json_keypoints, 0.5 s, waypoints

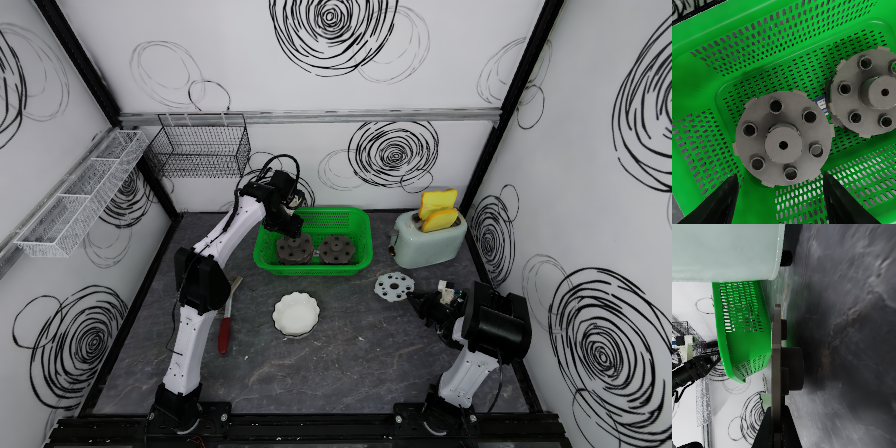R 316 -286 46, 70 66 -28, -24 -16 -96, 6. L 489 91 150, 32 -14 -94, -40 -92 0, 64. Camera -148 -69 882, 67 1 -74, 0 -100 -1
{"right": {"points": [232.0, -365.0, 80.3, 318.8, -283.9, 58.5, 312.5, -288.0, 33.8]}, "left": {"points": [450.7, 107.8, 262.0, 472.4, 52.4, 149.7, 505.8, 129.2, 149.5]}}

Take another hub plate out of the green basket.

{"right": {"points": [232.3, -362.7, 81.1, 321.3, -280.3, 69.0, 312.3, -287.7, 28.0]}, "left": {"points": [450.7, 107.8, 262.0, 472.2, 52.2, 149.7, 505.9, 129.4, 149.5]}}
